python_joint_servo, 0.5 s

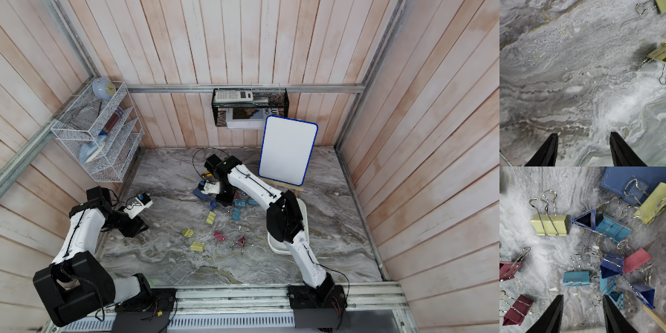R joints 44 133 127 -78 -2 -34, 343 30 106, 6 11 -99, 97 -22 4, 44. L joints 26 74 53 -59 22 64, 244 356 109, 30 -26 -92, -64 -77 0, 49. Camera -115 -60 895, 63 -1 -78, -2 -100 0
right.servo_j([0.772, 2.319, 2.222, -1.353, -0.027, -0.592])
right.gripper.move(0.044)
left.servo_j([0.453, 1.299, 0.926, -1.025, 0.383, 1.123])
left.gripper.move(0.049)

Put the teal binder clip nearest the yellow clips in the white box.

right.servo_j([0.773, 2.354, 2.247, -1.428, -0.021, -0.646])
left.gripper.move(0.050)
